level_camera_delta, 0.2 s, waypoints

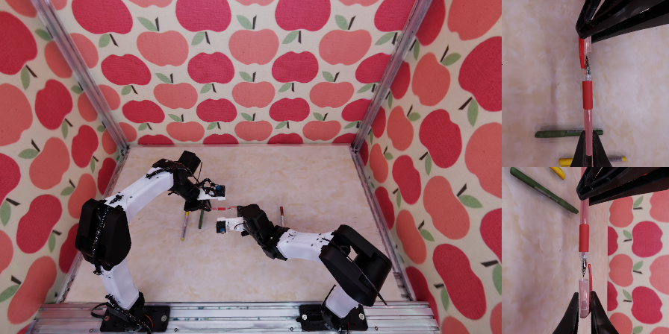R -45 778 441, -44 47 76, -2 -85 52, 14. L -161 775 449, 43 90 -2, -1 -2 -100, 8. Camera 886, -1 77 64, 100 1 0

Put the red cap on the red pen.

R493501499500500500486 L501500500500500500492
